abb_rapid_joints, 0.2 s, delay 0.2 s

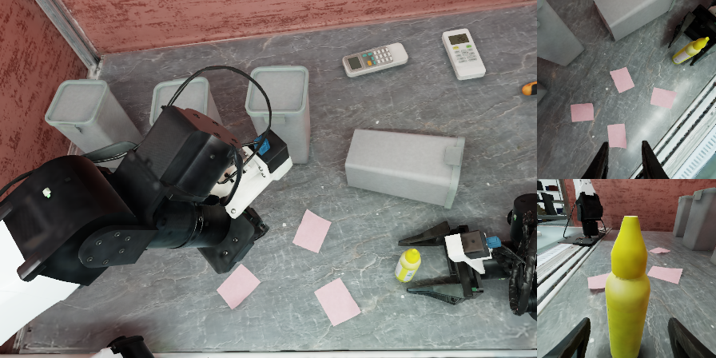R joints 10 122 16 75 -84 -32, 197 -103 38, -8 99 -7, 100 9 3, 71. L joints -44 67 73 -69 1 1, 190 117 230, 32 -33 -89, -71 -70 0, 27. Camera 8 4 697, 46 18 -87, 8 -98 -16
T_ROB_R: MoveAbsJ [9.8,121.6,16.1,75.4,-84.0,-31.9], vmax, fine, tool0;
T_ROB_R: g_MoveTo 70.9;
T_ROB_L: MoveAbsJ [-43.6,67.2,73.2,-68.6,1.1,1.2], vmax, fine, tool0;
T_ROB_L: g_MoveTo 27.2;

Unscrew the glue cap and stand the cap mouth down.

T_ROB_R: MoveAbsJ [10.1,122.6,16.0,76.2,-84.0,-30.9], vmax, fine, tool0;
T_ROB_R: g_MoveTo 69.9;
T_ROB_L: g_MoveTo 26.7;
